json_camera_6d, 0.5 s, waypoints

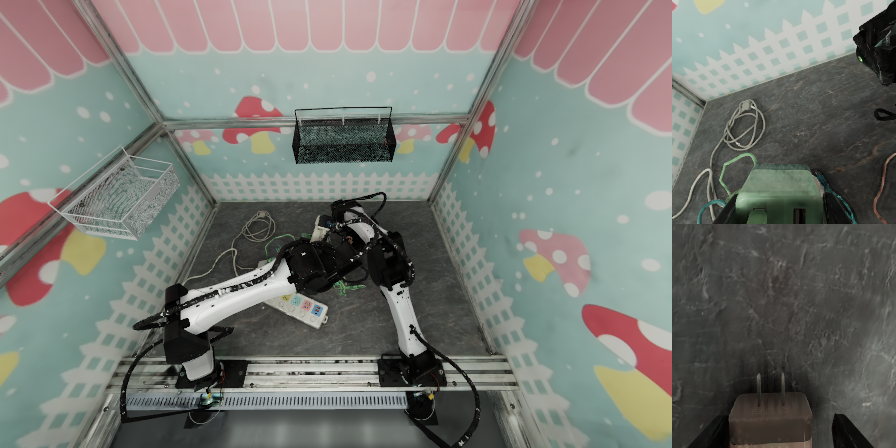R 93 91 920, 30 53 79, 44 66 -61, 57. L -81 52 635, -27 -41 87, 89 24 39, 40. Camera 795, 0 -63 -77
{"right": {"position": [0.093, 0.091, 0.920], "rotation": [0.845, -0.533, 0.040, 0.443, 0.657, -0.610], "gripper": 0.057}, "left": {"position": [-0.081, 0.052, 0.635], "rotation": [0.365, -0.882, -0.298, 0.891, 0.239, 0.386], "gripper": 0.040}}

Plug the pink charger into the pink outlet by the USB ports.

{"right": {"position": [0.095, 0.083, 0.925], "rotation": [0.852, -0.523, 0.031, 0.445, 0.692, -0.568], "gripper": 0.058}, "left": {"position": [-0.081, 0.051, 0.635], "rotation": [0.366, -0.881, -0.298, 0.891, 0.239, 0.387], "gripper": 0.000}}
